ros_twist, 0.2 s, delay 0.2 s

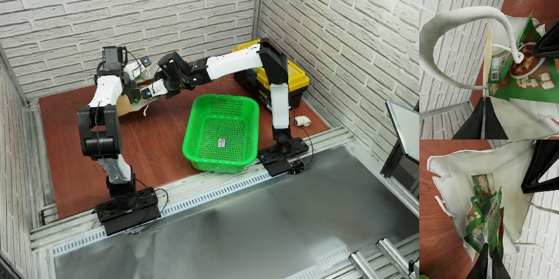R 336 73 221, 78 36 -51, 49 14 86, 5. L 366 177 257, 77 -28 -58, -64 -32 -70, 2. Camera -738 326 1025, 64 -28 -71, -40 -92 0

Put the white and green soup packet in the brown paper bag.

right_twist: {linear: {x: 0.021, y: 0.011, z: -0.018}, angular: {x: 0.01, y: -0.06, z: 0.01}}
right_gripper: {position: 0.000}
left_twist: {linear: {x: 0.000, y: 0.000, z: 0.000}, angular: {x: 0.00, y: 0.00, z: 0.00}}
left_gripper: {position: 0.000}
